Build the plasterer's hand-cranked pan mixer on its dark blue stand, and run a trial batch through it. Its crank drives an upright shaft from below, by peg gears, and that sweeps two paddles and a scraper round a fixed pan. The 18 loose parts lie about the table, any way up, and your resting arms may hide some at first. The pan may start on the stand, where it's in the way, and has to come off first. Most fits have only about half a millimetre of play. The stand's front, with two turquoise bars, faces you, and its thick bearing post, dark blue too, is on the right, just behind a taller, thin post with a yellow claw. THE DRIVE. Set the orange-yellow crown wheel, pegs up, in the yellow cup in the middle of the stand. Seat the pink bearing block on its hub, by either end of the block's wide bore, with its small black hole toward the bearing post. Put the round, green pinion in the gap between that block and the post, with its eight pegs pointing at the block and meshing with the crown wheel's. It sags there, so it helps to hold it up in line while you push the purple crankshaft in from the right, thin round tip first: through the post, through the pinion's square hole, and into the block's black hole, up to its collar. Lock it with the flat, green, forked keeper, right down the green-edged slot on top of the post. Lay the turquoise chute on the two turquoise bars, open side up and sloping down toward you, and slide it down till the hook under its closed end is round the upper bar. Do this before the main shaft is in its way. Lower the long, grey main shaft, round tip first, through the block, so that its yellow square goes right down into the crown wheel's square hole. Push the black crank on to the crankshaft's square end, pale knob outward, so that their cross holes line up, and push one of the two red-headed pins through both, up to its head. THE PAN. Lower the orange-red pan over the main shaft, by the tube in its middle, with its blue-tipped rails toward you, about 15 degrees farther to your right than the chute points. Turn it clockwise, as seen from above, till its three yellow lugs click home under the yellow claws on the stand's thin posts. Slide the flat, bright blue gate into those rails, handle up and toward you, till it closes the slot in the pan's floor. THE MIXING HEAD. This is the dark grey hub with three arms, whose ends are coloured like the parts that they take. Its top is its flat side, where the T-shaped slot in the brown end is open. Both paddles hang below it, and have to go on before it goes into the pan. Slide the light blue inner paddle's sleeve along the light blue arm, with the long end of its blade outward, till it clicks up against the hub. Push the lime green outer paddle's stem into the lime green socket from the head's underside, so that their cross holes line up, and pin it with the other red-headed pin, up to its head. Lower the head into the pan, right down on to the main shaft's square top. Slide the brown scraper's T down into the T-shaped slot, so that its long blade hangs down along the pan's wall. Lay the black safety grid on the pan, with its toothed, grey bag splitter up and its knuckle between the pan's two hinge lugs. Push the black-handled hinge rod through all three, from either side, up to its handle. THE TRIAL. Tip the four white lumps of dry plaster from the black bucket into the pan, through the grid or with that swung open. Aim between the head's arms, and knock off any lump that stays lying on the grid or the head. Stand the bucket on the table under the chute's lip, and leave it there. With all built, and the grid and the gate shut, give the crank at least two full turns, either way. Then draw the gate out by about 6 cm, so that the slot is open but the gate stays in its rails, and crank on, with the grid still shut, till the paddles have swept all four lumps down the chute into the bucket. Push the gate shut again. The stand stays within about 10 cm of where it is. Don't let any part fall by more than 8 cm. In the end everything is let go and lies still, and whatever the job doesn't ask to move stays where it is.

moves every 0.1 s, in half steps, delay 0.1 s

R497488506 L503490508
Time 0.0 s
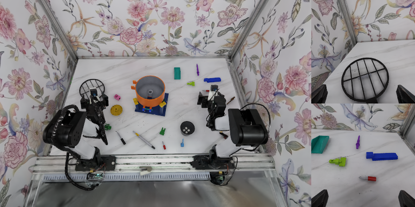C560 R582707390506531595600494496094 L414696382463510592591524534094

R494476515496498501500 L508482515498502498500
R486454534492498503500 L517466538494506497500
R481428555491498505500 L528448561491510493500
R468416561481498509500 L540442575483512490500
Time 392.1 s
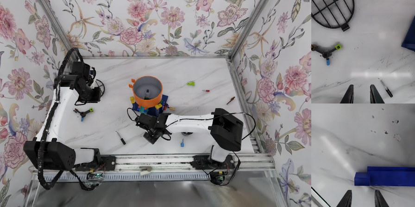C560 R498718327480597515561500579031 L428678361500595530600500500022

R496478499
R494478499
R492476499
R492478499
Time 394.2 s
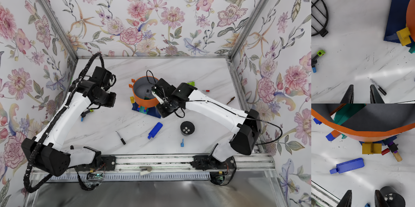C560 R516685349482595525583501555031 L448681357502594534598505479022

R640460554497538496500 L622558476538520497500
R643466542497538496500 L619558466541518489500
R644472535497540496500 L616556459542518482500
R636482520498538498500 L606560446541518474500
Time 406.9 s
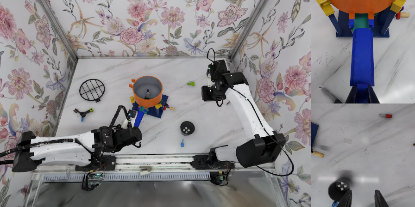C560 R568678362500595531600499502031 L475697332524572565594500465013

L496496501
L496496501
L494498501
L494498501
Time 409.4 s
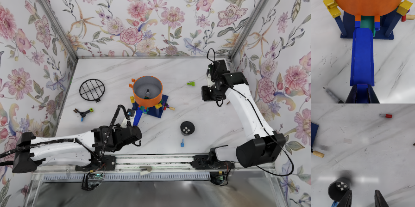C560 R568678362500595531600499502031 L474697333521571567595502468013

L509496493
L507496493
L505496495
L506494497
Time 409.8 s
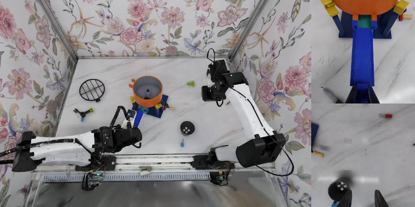C560 R568678362500595531600499502031 L475697332522571566595500468013

L506494499
L506494499
L506494499
L506494499
L506494499
L506492499
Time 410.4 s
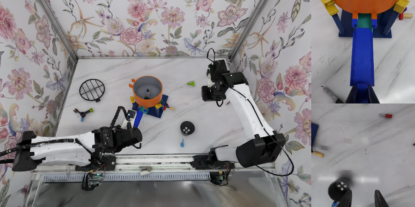C560 R568678362500595531600499502031 L474697332522572566595501468013

L504494501
L502496502
hold
hold
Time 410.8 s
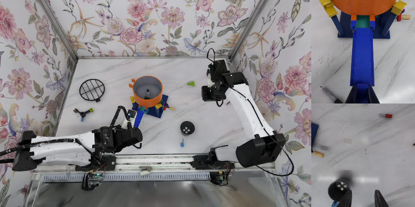C560 R568678362500595531600499502031 L475696332523571566595500468013

L501500506
L499498510
L502498512
L506498511
L509498509
L513498508499504496490
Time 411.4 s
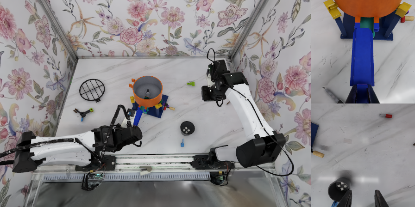C560 R568678362500595531600499502031 L474696333521571567595501469013

L500500500500500500490
hold
hold
hold
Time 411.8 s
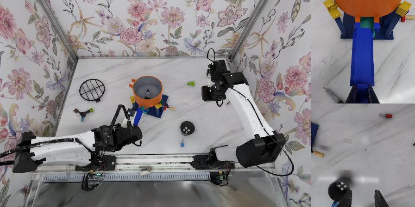C560 R568678362500595531600499502031 L474696333521572567595502468013

L502502498
L503504496500502498490
L505504493
L507506491499504496490
L507508491
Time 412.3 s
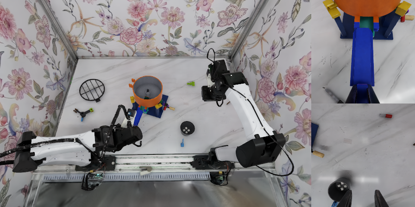C560 R568678362500595531600499502031 L474696333521571567595502468013

L505508493
L503508496
L501508496
L502508498
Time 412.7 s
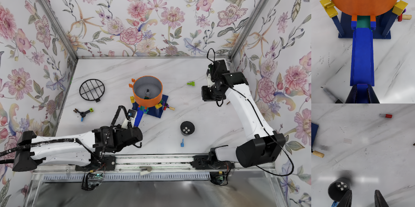C560 R568678362500595531600499502031 L475696332522571566595501468013

L500508498
L500508498
L498508498
L498504498
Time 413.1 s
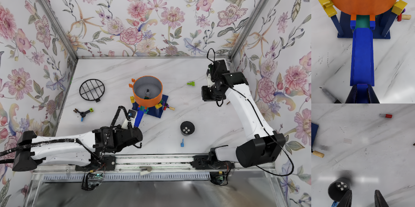C560 R568678362500595531600499502031 L475697332523571566595500467013

hold
hold
hold
hold
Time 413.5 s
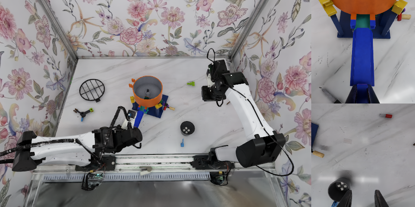C560 R568678362500595531600499502031 L475697332523571566595500467013

hold
L501502504
L499500508
L502500512
L502500512
L504500512
L505502509
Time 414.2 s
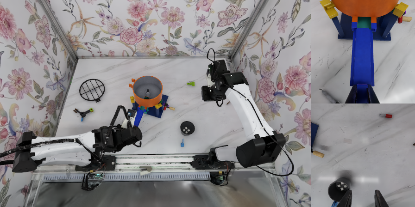C560 R568678362500595531600499502031 L475697333523570567595499468013

L506502511
L504504512
L504504512
L504502512
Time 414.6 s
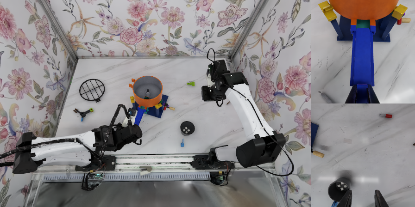C560 R568678362500595531600499502031 L476696335524570567594499467013

L503502510
L501502508
L501502504
L501502504
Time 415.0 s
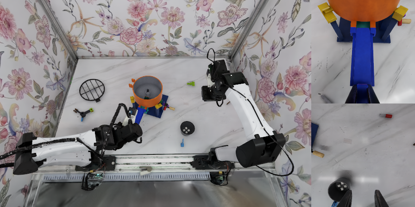C560 R568678362500595531600499502031 L476696336524570567594499467013

hold
hold
hold
hold
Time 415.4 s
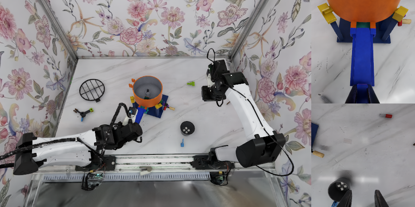C560 R568678362500595531600499502031 L476696336524570567594499467013

hold
hold
hold
L502500502498500502509
L505498507
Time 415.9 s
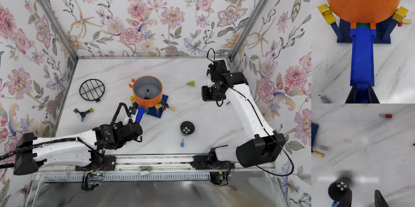C560 R568678362500595531600499502031 L476697336524570567594500467013

L505496507498502502500
L506496511
L506494513
L508494513
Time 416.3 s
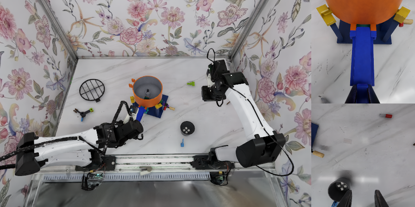C560 R568678362500595531600499502031 L477697338523572566594500467014

L508494515
L510492517
L510492517
L511492521
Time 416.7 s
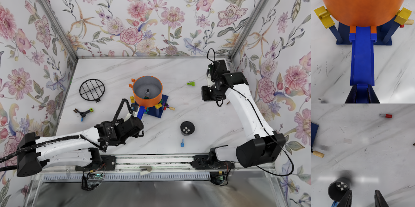C560 R568678362500595531600499502031 L477697339523573565594501466014

L511492523
L500500500500500500500
L500500500500500500500
hold
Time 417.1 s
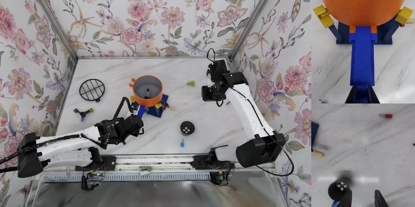C560 R568678362500595531600499502031 L477697340523574564594501466014

hold
L502500498502500500500
L501496494504500499500
L503494494
L501494494506498499500
L501492494506498499500
L501492496506498499500
L499492496506500499500
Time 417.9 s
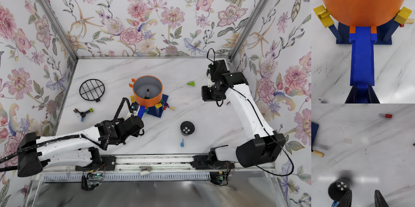C560 R568678362500595531600499502031 L478697340523573564594501466014

L499494496
L499494496
L500494498
L500494498
L500494498
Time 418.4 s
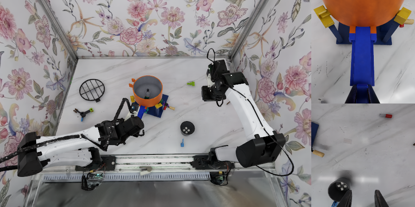C560 R568678362500595531600499502031 L478697340522573565594501467014

L500494498
L500496498
hold
hold
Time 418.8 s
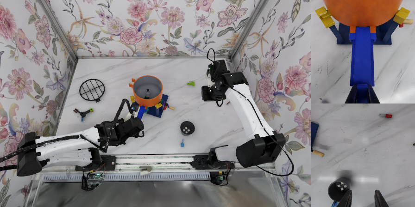C560 R568678362500595531600499502031 L477696339522572565594502466014

L503498504
L503498504
L503498504
L503498504
L503498504
L503498504
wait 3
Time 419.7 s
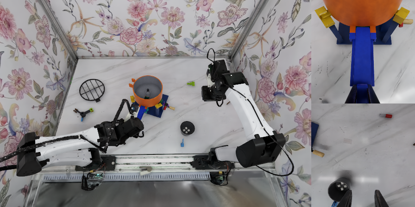C560 R568678362500595531600499502031 L477696339523572566594502466014

hold
L503498508
L506498511
L506498515
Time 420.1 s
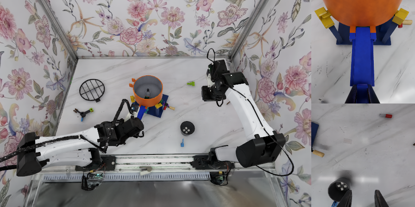C560 R568678362500595531600499502031 L478696339523572566594501466014

L510498517
L512498517
L510498515
L510498515
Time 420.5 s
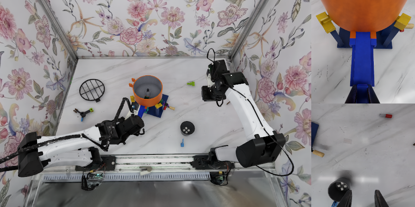C560 R568678362500595531600499502031 L478696342522571567594501467014

L510498515
L512498515
L512496515
L512496515
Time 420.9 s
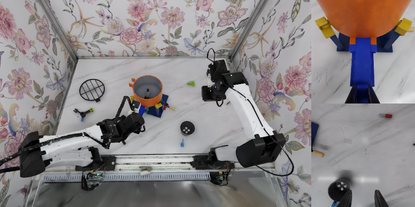C560 R568678362500595531600499502031 L479696345523570568594501467014

L510496513
L512498515
L512498515
L512498515
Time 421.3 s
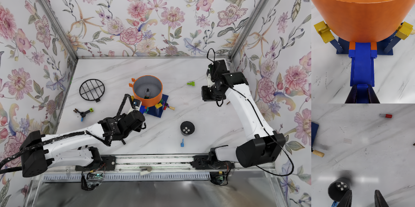C560 R568678362500595531600499502031 L480696347523570568594501467014

L512498515
L510498515
L512498515
L512498515
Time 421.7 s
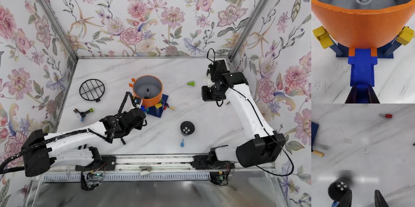C560 R568678362500595531600499502031 L481696349522570568594501467014

L512498515
L512498513
L512498515
L512498515
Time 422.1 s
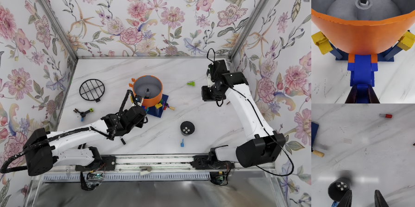C560 R568678362500595531600499502031 L481696352522570568594502467014

L512498515
L512498515
L512498517
L512498513
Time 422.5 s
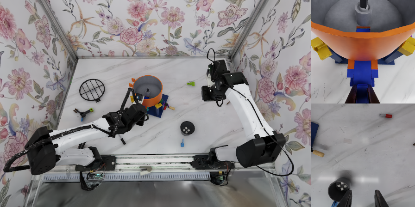C560 R568678362500595531600499502031 L482696354522570568594502467014

L509498509
L509498505
L508498503
L500500500500500500500
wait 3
L500500500500500500514
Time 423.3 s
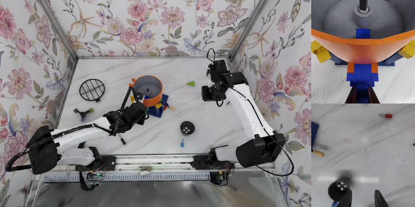C560 R568678362500595531600499502031 L483696355522570568594502467014

L500500500500500500508
hold
hold
L500504498
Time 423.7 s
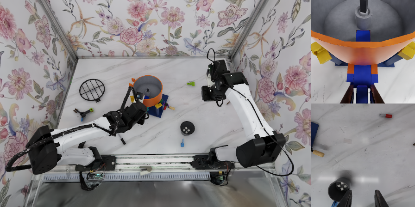C560 R568678362500595531600499502031 L483696355522570568595502467022

L500504498
L498504498
L494492489
L491482477
L488472469
L485462464
L490468473
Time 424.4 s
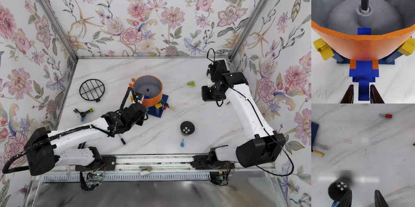C560 R568678362500595531600499502031 L482694353522570568594502467022

L492480483
L493492491
L495494493
L499492494
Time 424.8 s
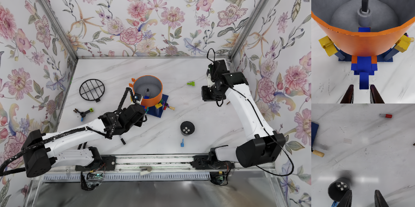C560 R568678362500595531600499502031 L481692351522570568594502467022

L499492494
L499492496
L500492498
L500494500
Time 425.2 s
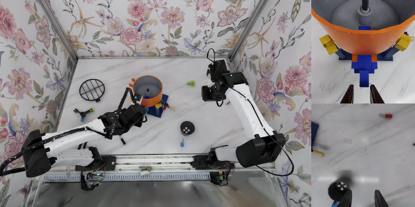C560 R568678362500595531600499502031 L480691351522570568594503467022

L502496500
hold
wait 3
L484492502498492500500
L470484502496484501500
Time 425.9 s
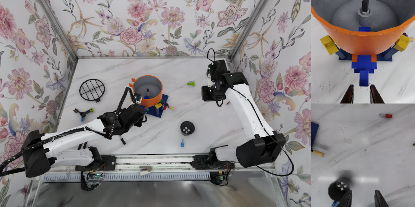C560 R568678362500595531600499502031 L480691351522570568595502468022

L437488525494466499500
L409498542490452501500
L377518561486436502500
L365528564484432502500
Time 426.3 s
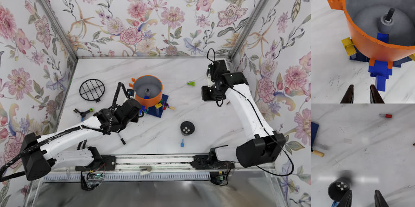C560 R568678362500595531600499502031 L471688355511571569599500485022

L360540559482430500500
L359546551480432501500
L360548539481434496500
L361548530483436494500
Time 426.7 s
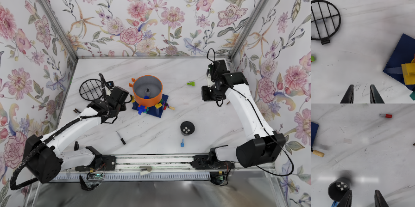C560 R568678362500595531600499502031 L447692366484576563597500525022

L363552516483438490500
L366556508484440488500
L369562497484440486500
L372564491488442485500
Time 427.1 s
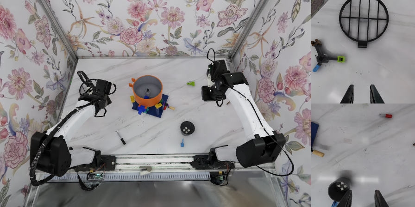C560 R568678362500595531600499502031 L422698369464580548580501559022

L383568485490448485500
L392570480492452485500
L416572477492462487500
L432576475492470487500
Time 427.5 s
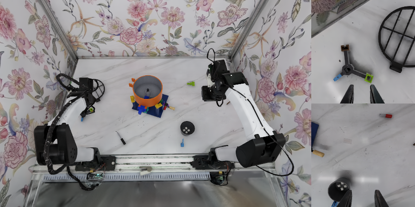C560 R568678362500595531600499502031 L400704367454583532557500582022

L459570479494484489500
L476564485497490490500
L493550491497498492500
L501540494495500493500
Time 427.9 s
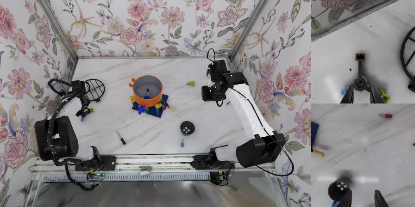C560 R568678362500595531600499502031 L392710364453584525547500588022

L505534491495502493500
L507532489493502493500
L506532487493502493500
L506532485493502493500
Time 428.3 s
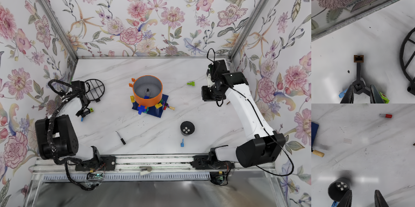C560 R568678362500595531600499502031 L392711365453584526547499588022

L506528487493502493500
L505518491495502495500
L502508498
hold
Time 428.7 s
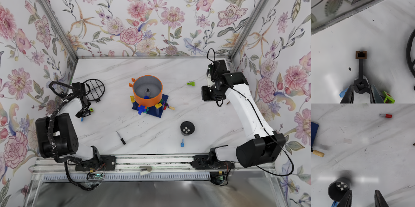C560 R568678362500595531600499502031 L393715364456586524547499588022

hold
hold
hold
hold
